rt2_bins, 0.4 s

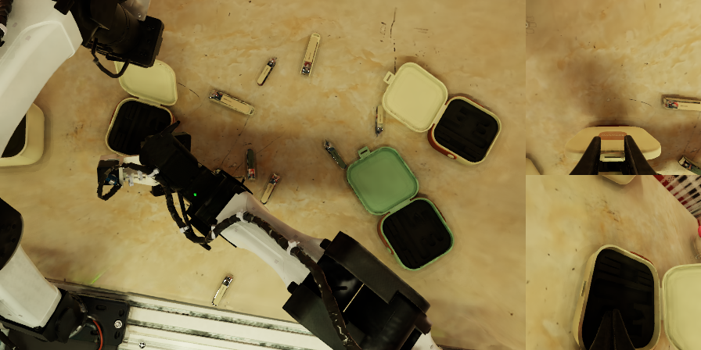R 301 228 28, 40 69 -60, 82 2 57, 0. L 437 238 129, 24 -2 -97, -14 -99 -1, 21. Camera 150 0 767, 18 3 -98, 16 -99 0

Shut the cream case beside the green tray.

0 128 128 128 128 128 128 255 105 131 129 129 129 128 206
